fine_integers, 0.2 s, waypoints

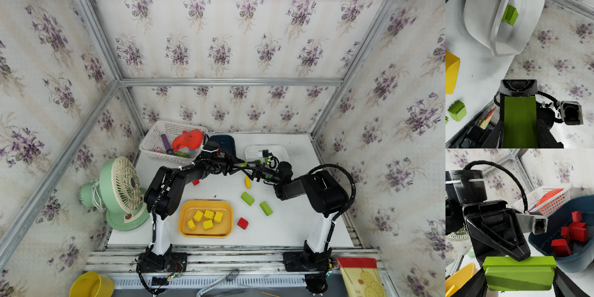R 386 -60 147, 42 91 0, 78 -36 -51, 62. L 393 -41 149, 12 -95 -30, 46 -21 86, 31. Camera -123 64 889, 64 -1 -77, -1 -100 1
38635,-6002,14705,-16107,-5035,-11349,6242,39277,-4121,14903,18017,5294,-2166,3055

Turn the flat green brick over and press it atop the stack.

38637,-6005,14712,-16231,-4997,-11338,2156,39312,-4032,15007,17998,5213,-2180,5132
